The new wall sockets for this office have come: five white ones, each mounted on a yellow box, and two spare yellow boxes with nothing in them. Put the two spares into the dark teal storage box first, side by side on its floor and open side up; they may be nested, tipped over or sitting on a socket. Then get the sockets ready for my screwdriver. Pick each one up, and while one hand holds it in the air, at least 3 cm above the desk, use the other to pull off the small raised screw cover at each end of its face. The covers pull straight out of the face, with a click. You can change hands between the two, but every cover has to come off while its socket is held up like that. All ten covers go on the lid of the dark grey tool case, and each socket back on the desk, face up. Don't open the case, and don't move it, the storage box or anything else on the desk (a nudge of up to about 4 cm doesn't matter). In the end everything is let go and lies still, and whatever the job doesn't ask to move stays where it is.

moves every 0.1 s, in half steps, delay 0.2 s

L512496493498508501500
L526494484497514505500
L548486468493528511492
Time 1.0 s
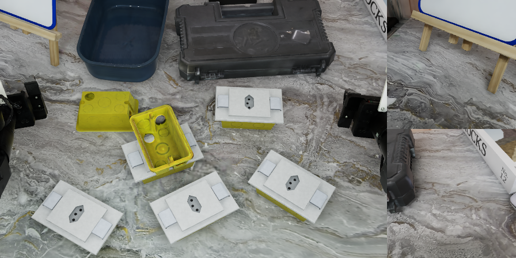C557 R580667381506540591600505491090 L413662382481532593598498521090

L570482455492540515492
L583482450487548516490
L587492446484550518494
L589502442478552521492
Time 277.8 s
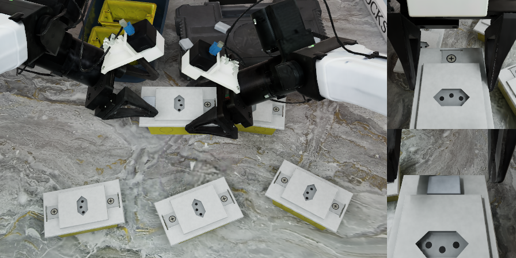C557 R495652361415552499500501600077 L483643361579561500500500400058

L489530499496498508500
L492532499498498507500
L492534499497498505500
L492536499497498505500
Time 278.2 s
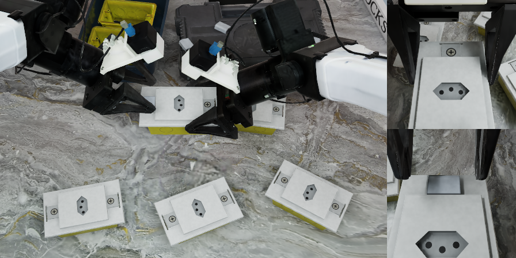C557 R495652361414552499500501600077 L482644361578563501501500400048

L494534499497498505500
L496538501497498505500
L496536501497498505500
L494532499495500504500
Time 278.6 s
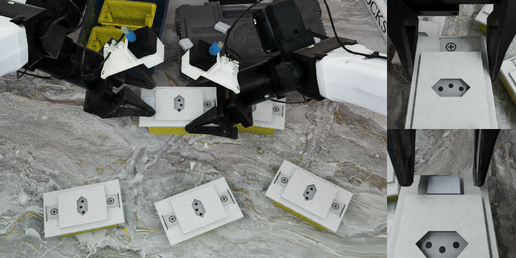C557 R495652361414552499500501600077 L482646361578563501501501400048

L496528498494500505500
L496526498494500505500
L496528498494500505500
L496526498494500505500
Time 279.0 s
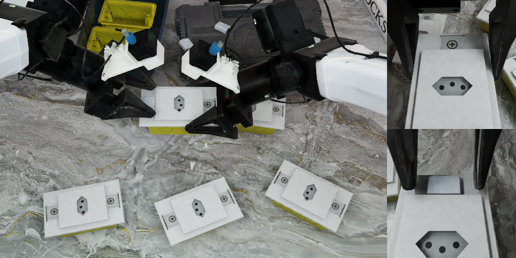C557 R495652361414552499500501600077 L482647361578563502501502400048

L495524497494498505500
L495516497
L495512497
L495510497
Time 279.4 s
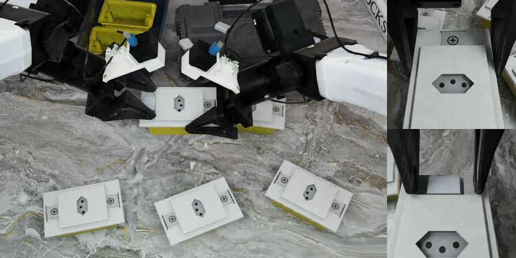C557 R495652361415553499500501600077 L482649361577563501501500400048

L496510498
L496510498
L496508498
L496508498
L497508497
L496508498
L497506500
R498496501 L499504498
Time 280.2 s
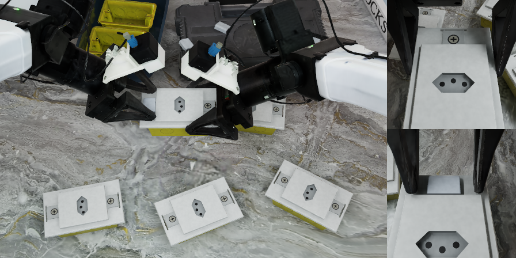C557 R495652361415553499500502600077 L482649361577563501501500400048

R498496501 L499504498
R498496501 L497504500
R498496501 L497504500
R498496501 L499504498
R497496500 L499504498
R497496500 L499504498
R497496500 L499504498498500501460
L499504498498500501460
L500500503501500502471
L501500502500500500475
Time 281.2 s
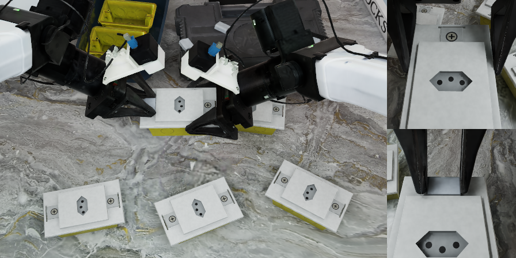C557 R495652361415553500500501600077 L482650361577564500501499400026

L501500502500500500475
L501500502502502499475
L500490503501500502490
L501482504500500503490
L501474504499498506490
L501468504499498506490
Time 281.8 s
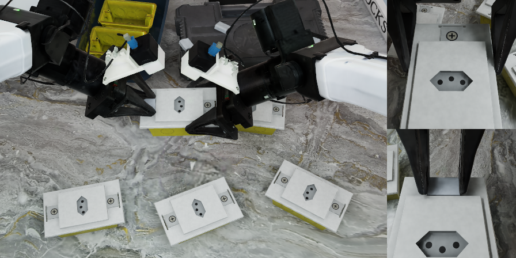C557 R495652361415553499500501600077 L482650361576564500501499400026

L501464504499498506490
R503506497 L502460506498496504490
R506510498 L502458506500496503490
R506512498498502494490 L505452506501496502490
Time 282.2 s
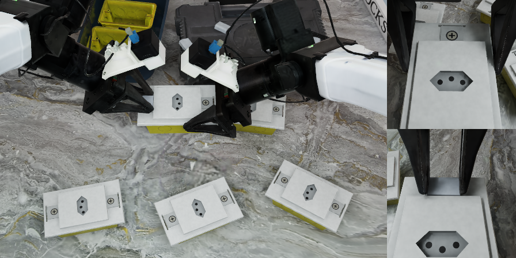C557 R494650361413550499499500600077 L481648361573568500502497400026

R507514499496502493490 L506448508
R508514501498502491490 L508442509503498497490
R508516501498504491490 L509446508505498496490
R509520498497504490490 L509450508505498493490
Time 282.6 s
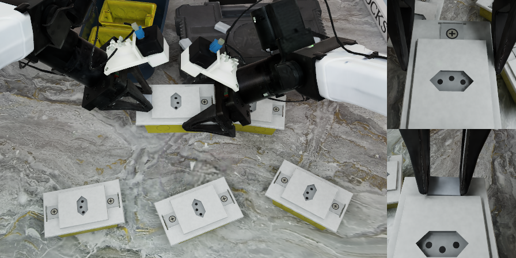C557 R494649361412548498498500600077 L480646361569572499504495400026

R510524497495504491490 L509454505507500489490
R510524500495504491490 L511454507507500489490
R510522500495504491490 L509454508508500488490
R507522499496504493490 L510454510510500490490
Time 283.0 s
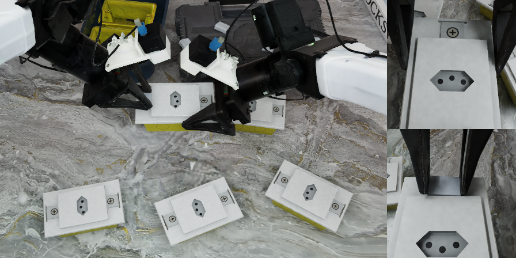C557 R494649361413548498497500600077 L480646361567574498505493400026

R506520501496504493490 L512454511511500488490
R506520501496504493490 L510458510511500488490
R507524499494504492490 L509464508510500490490
R507524499494504492490 L509466508510502490490
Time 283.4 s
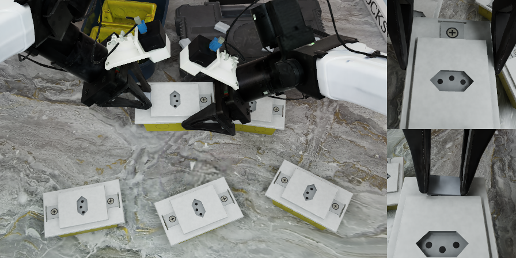C557 R494648361412548498497498600077 L480645360567574498505492400026

R507524499494504492490 L509466508510502490490
R503516497495502497490 L507474505508502491490
R489488506502496509490 L502500493
R484472508509494514490 L501522492493502501490
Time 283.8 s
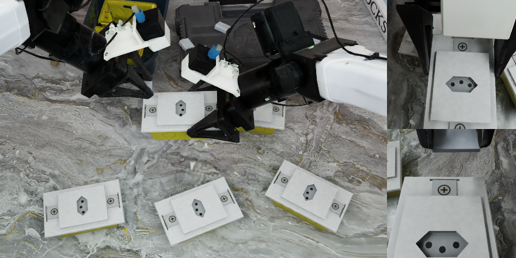C557 R497655359418557498501505600077 L481637363571570503505500400026

R484470508509494514490 L498528491491502502490
R485470507507494515490 L498528491490500503490
R487474506505496512490 L498526494493500504490
R491478505505496509490 L499520498494500502490
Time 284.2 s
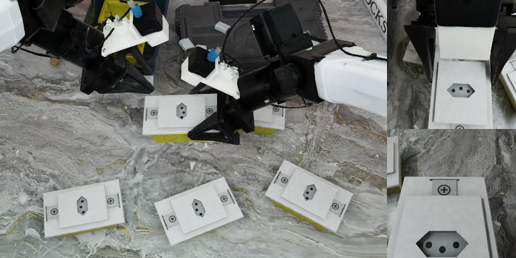C557 R496654360416555498500503600077 L482638362572570503505499400026

R494486505 L500516500
R497492503 L500510500
L500504500
hold
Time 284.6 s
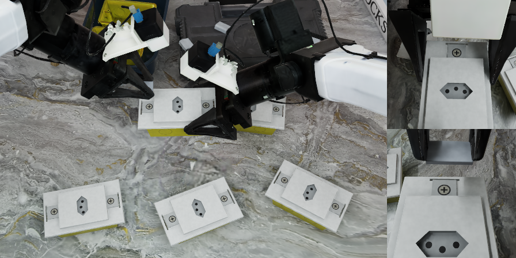C557 R494651361414551498498501600077 L482640362571570501505496400026

R503504500
R503504500
hold
R481504490499494496490 L504500523501494502490
R461504478499488496490 L506498545502488499490
R451512473499484493490 L512500574502478499490
R448524465501482492490 L517494595506472498490
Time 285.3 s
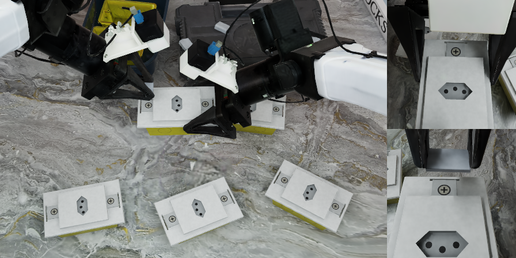C557 R493651361414551497497501600077 L482641363571570500505495400026

R455532467501484492490 L520488603509468498490
R475548479501490492490 L527492605510466500490
R488558489502496493490 L536496603508464501490
R497558497 L541500596508466501490
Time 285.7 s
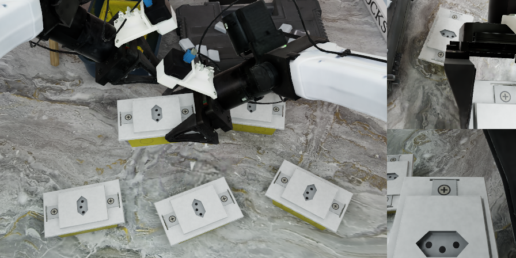C557 R485654356416552488488502599077 L485643375572569509517495402026

R499562496 L553504589508466501490
R501566494 L562506584510468500490
R501566494 L567504584512466498490
R501562494 L569504586512466498490
